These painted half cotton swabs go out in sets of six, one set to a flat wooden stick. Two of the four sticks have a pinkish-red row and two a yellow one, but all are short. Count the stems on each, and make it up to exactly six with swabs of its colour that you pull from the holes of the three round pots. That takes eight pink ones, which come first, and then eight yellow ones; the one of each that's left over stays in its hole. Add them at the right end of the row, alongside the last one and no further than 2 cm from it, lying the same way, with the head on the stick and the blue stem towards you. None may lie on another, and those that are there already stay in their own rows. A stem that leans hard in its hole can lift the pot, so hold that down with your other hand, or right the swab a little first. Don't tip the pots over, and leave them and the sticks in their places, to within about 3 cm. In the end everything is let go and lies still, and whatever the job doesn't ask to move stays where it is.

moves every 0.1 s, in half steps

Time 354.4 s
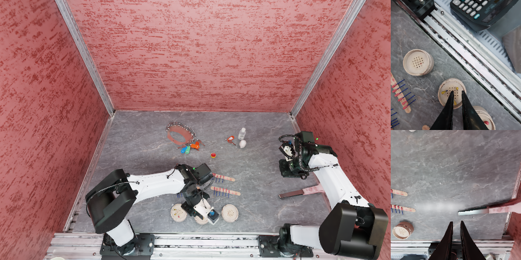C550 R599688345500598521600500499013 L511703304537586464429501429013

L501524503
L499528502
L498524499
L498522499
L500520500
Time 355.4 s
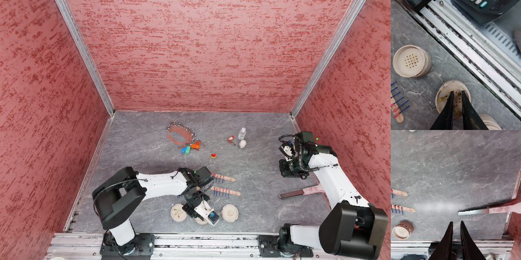C550 R599688345500598521600500499013 L512710305537586464429501429013

L494512498
L496508499
L496504499
L494504498
L494506498
L496504499
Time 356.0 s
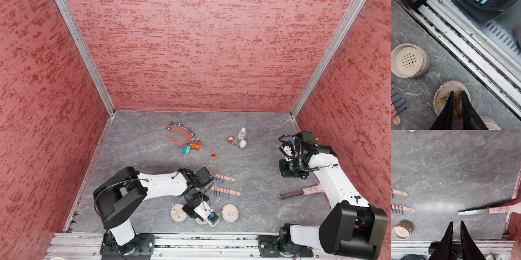C550 R599688345500598521600500499013 L512711305537586464429501429013

hold
hold
hold
L498502499502498501486
L498502499502498501486
hold
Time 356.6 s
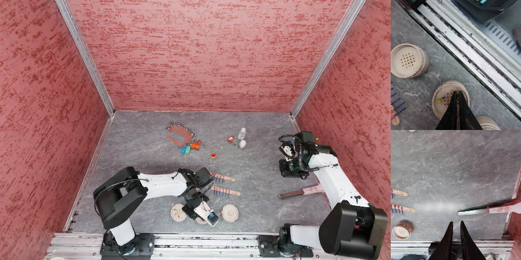C550 R599688345500598521600500499013 L512711305537585464429501429005

hold
hold
hold
L499498504492498491496
L497496508481498481496
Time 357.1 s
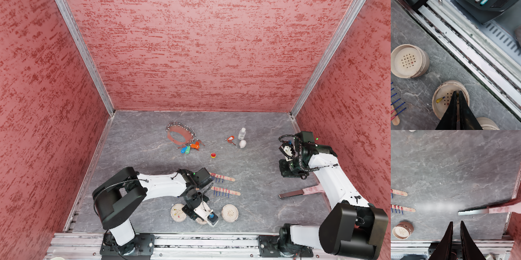C550 R599688345500598521600500499013 L512711304539584463430501429005

L497492503473498474496
L497488501470500469496
L506474500479502474496
L513458498487504477496
L519452494492504485496
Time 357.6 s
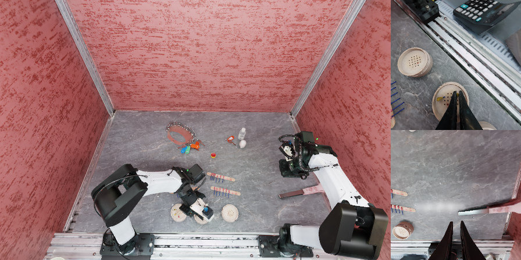C550 R599688345500598521600500499013 L511710305549574455431501427005

L520448492494504487496
L521444494497504489496
L523440495497502489496
L520438496500498494496
L518436497501492496496
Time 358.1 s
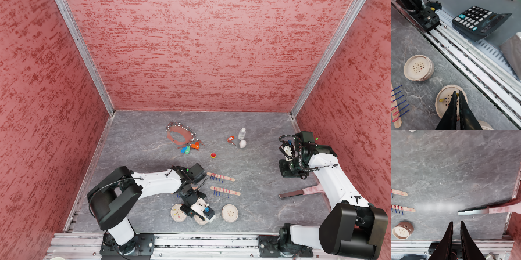C550 R599688345500598521600500499013 L512704303550573454431502428005

L514438502504476499496
L510444509507462504496
L503454522510452509496
L497468535510446516496
L495480547509442518496
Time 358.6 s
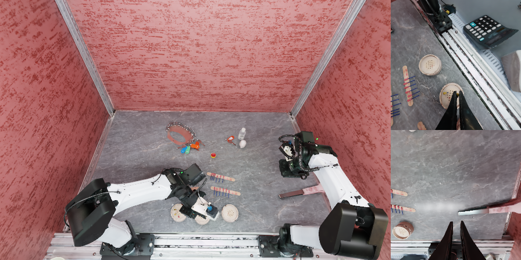C550 R599688345500598521600500499013 L513696303555577466445503417005

L493484554509440518496
L492482556509440518496
L495476559510442516496
L495476559510442516496
L495474561510442516496
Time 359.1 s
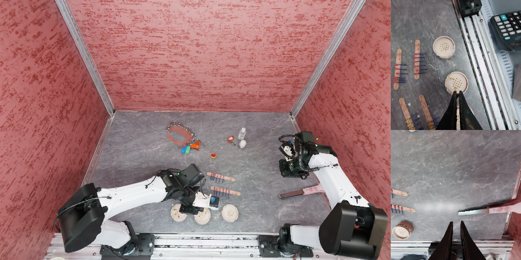C550 R599688345500598521600500499013 L510697310550586488478499402005

L495478561509442518496
L494480563506442519496
L494482563506442519496
L493486561504440520496
L489486564502440520496
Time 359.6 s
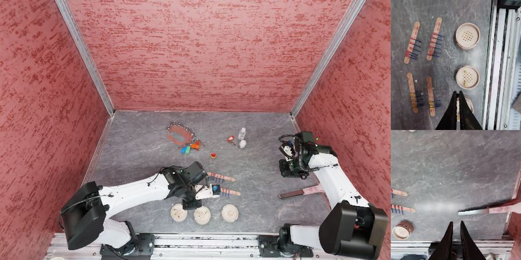C550 R599688345500598521600500499013 L508696317540591503508500400005

L487484565502440520496
L484482566502440520496
L483484566500440519496
L481486565498438518496
L479488565498438518496
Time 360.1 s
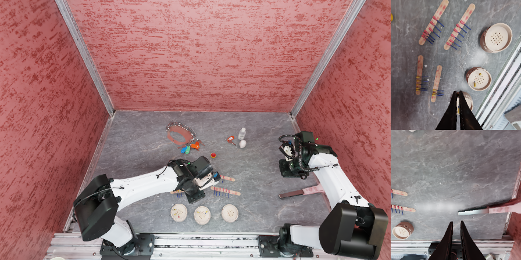C550 R599688345500598521600500499013 L506697326524596511543500410005

L478488560496440518496
L479488558494440517496
L477488558494440517496
L475490557492442518496
L474490554490442518496
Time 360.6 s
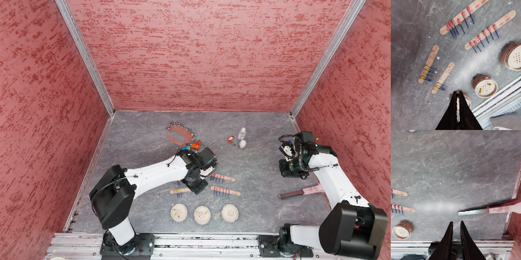C550 R599688345500598521600500499013 L503697335510599510570500429005

L474492553489442515496
L474494548485442514496
L474494542483444513496
L476496541481444513496
L475496538480444510496
